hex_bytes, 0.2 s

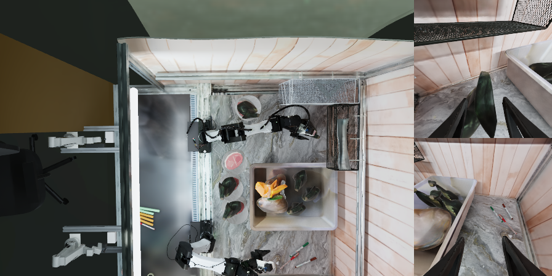R 306 1760 -690, 88 44 17, 19 1 -98, 60. L 532 1833 -33, 86 36 -36, -38 -2 -93, 59. Camera 2020, -1 100 -3, 100 1 0

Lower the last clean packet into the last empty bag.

8008008008008008005E07E08028488027F48005E3
